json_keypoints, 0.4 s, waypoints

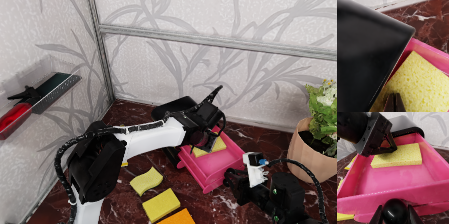R 321 -59 149, 65 69 -31, 67 -72 -20, 30. L 437 50 154, 63 -12 -77, -25 -97 -5, 0. Camera -110 29 760, 72 20 -66, 27 -96 0
{"right": {"points": [243.1, -141.9, 186.1, 304.5, -40.7, 153.9, 338.1, -76.9, 143.7]}, "left": {"points": [361.6, 64.8, 246.4, 434.7, 40.6, 153.8, 439.8, 60.0, 154.9]}}

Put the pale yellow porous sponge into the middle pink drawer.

{"right": {"points": [243.2, -140.8, 186.6, 315.2, -51.2, 150.8, 328.5, -65.7, 146.8]}, "left": {"points": [334.7, 32.7, 248.4, 401.6, 6.3, 151.9, 407.8, 25.2, 153.1]}}
